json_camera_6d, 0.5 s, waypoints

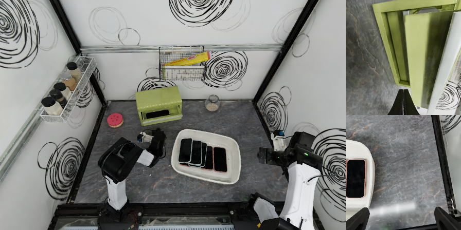R 445 192 743, 7 19 98, 99 11 -9, 93. L -84 88 968, -3 -54 84, 4 -84 -54, 0. Camera 887, 0 -64 -77
{"right": {"position": [0.445, 0.192, 0.743], "rotation": [0.120, -0.977, 0.177, 0.990, 0.106, -0.090], "gripper": 0.093}, "left": {"position": [-0.084, 0.088, 0.968], "rotation": [-0.999, -0.017, -0.046, 0.039, -0.838, -0.544], "gripper": 0.000}}

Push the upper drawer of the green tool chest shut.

{"right": {"position": [0.445, 0.192, 0.743], "rotation": [0.121, -0.977, 0.177, 0.990, 0.106, -0.090], "gripper": 0.094}, "left": {"position": [-0.091, 0.046, 0.986], "rotation": [-1.000, 0.012, -0.018, 0.001, -0.782, -0.623], "gripper": 0.000}}
